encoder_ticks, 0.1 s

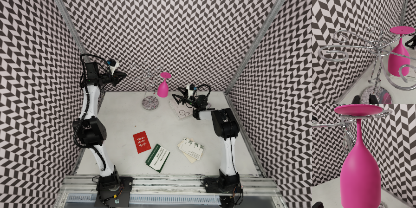R joints 11 132 78 71 -46 22, 538 -73 214, 51 83 21, 86 -48 -17, 92. L joints 12 116 123 -34 61 29, 535 269 369, 60 -77 -23, -80 -60 -7, 12. Camera -99 52 871, 63 3 -78, 2 -100 -2
2175,3547,2939,2860,1528,2304,92,2181,3373,3444,1664,2745,2381,12

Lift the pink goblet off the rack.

2174,3546,2940,2856,1527,2304,93,2201,3253,3245,1579,2777,2617,30
